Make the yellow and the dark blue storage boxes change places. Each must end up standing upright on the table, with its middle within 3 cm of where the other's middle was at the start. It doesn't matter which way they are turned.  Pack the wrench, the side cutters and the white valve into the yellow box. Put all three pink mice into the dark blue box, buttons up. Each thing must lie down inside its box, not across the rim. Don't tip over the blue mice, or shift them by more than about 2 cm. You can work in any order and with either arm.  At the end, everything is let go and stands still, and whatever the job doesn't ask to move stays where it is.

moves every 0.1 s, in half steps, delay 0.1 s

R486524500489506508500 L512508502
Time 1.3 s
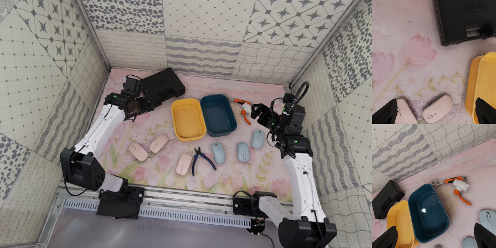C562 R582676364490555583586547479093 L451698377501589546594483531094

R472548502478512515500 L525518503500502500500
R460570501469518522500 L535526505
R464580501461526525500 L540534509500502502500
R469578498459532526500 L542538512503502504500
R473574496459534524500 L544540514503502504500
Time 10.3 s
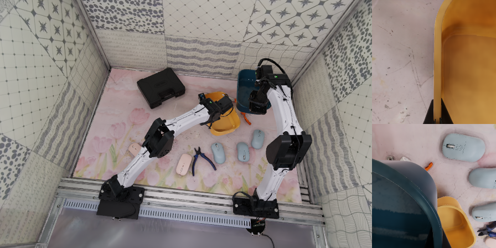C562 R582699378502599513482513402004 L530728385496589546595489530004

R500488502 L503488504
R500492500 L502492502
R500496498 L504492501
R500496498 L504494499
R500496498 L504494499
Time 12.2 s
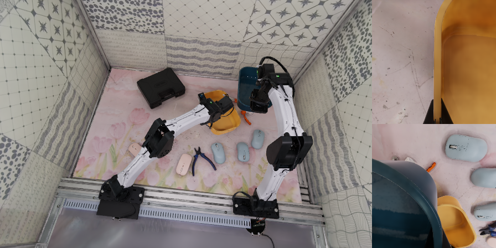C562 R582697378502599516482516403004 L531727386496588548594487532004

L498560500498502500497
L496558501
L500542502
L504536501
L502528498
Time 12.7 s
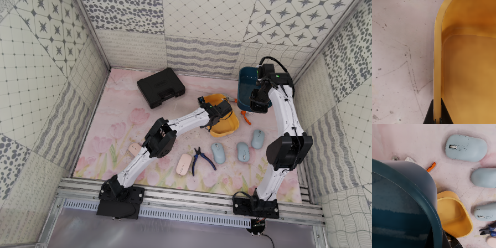C562 R582697378502599516482516403004 L531735386496587548594487531004

L497522496
L495518495
L495516495
L495516493
L495512495
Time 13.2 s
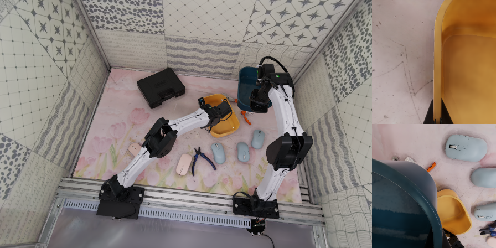C562 R582697378502599516482516403004 L532737386497587549594486531004

L496510497496502501528
L495508495496502503528
L495508495496500503520
L496502497
L496502497
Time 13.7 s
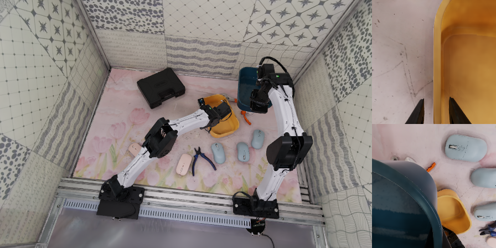C562 R582698378502599516482516403004 L531738386497587549594486531031

L496502497
L497472496
L498440500
L500432502
L494424499502502500500
L483426490
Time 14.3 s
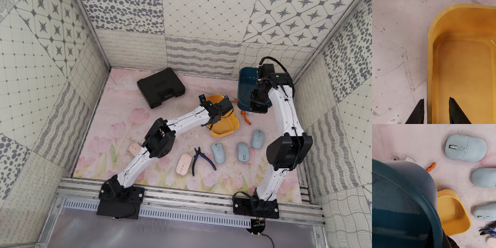C562 R582698378502599516482516403004 L532730387498587549594485530031

L480414489498506502500
L487420494
L466432484500514502506
L444448473499522506506
L427458466497530508500
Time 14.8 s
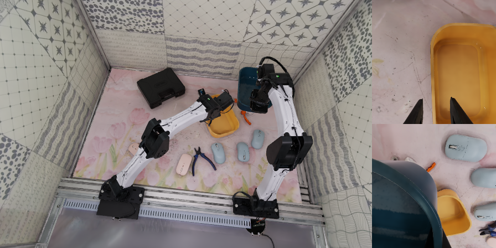C562 R582698378502599516482516403004 L528717384499588548596487526035

L457464484500524502500
R481488494502496502497 L464480487504528497513
R464476491506492501497 L459502481504534497513
R454468486508490501497 L445518469502536502507
R433470479506484501497 L450506476506538497512
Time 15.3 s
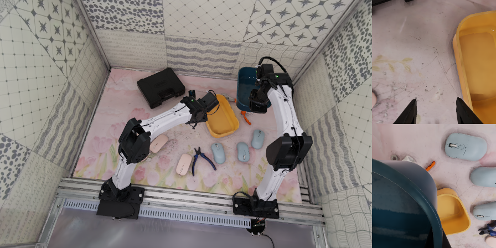C562 R580697378502599516484516403004 L513714376502590544599493510048

R422478474504484501497 L462500485511538494511
R413490471500484502497 L464506485511540494506
R439496478498490500497 L481506494509530495500
R441500480498490500497 L481508494510532497512
R436502476500488500497 L477510491510534497512
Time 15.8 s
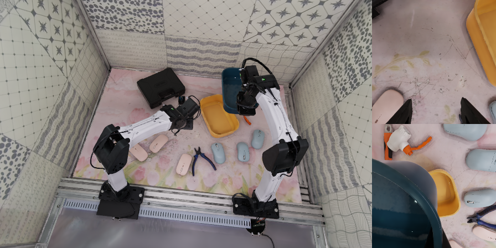C562 R565694373499599517497516401004 L501715369511589544599493490061

R424504474498484500497 L459518479510536499506
R435500481500486500497 L474508489510528497500
R435498483502486502497 L477504491511530494512
R435500483502488502497 L476510489511534494512
R424504478500484500497 L459520479510538499507
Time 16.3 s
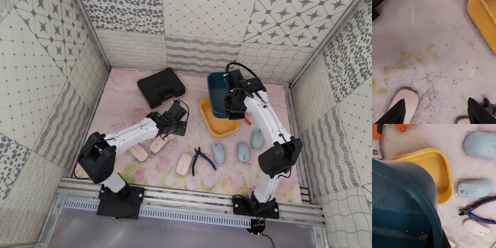C562 R552696368498599514508514401004 L492718364518588544596494473078

R435502485500488502497 L474510487510530499500
R435506485500488500497 L476510489512532496505
R432510487500488500497 L472516486514534496505
R419514485500484500497 L452526476514536498500
R430514491500486500497 L470514484512530496500
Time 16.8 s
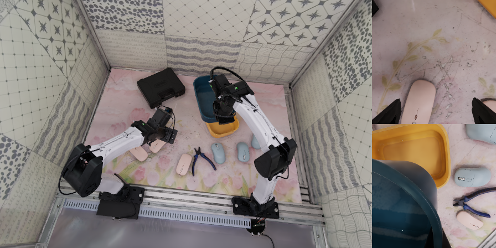C562 R539696362496599514519514403004 L480723358524587543590496457085

R433528495500488500497 L476520487514532496500
R433538495500490502497 L476532487516536496500
R425548494500486502497 L461548479516538498500
R436546492500488500497 L478532487514532496500
R445562495498490498497 L504508501513524494500
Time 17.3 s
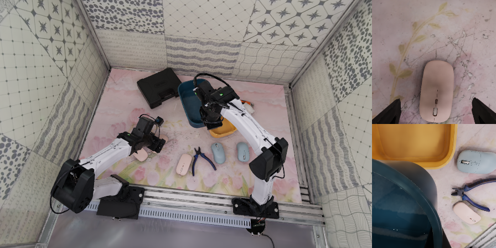C562 R526699358494599514530515406004 L468731352529586541582499443085

R452576500500494500497 L522492513511518492500
R451586499500492500497 L520492513509510493500
R456572502500494500497 L515496510507506493500
R463562509 L513496510505504495500
R472556514 L511498509503504496500
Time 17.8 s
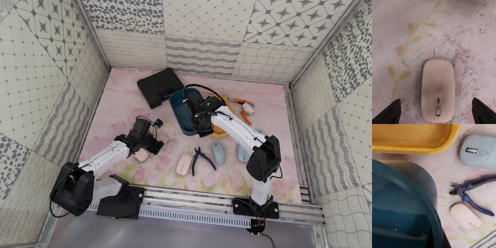C562 R519711355494599512536513408004 L469731352534584542578500437085

R479558511 L509500505
R481554507 L506502503
R481546507 L504504501
R483542506 L500506500
R485540506 L500504498
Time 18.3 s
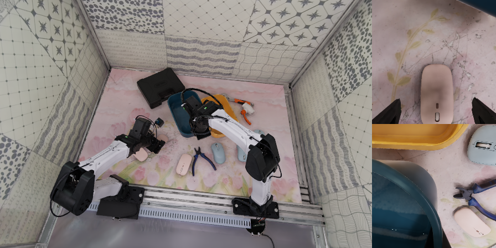C562 R517718356493599513536515408004 L470730353536583543577500436085

R486540504
R486540502
R488540502
R488534502
R490528503
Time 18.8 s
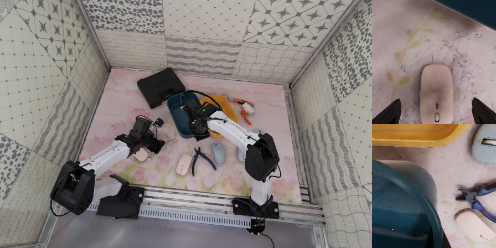C562 R516721356493599514536516408004 L470730353536583543577500436085

R490524503
R492522501
R492524501
R494524499
R494520499
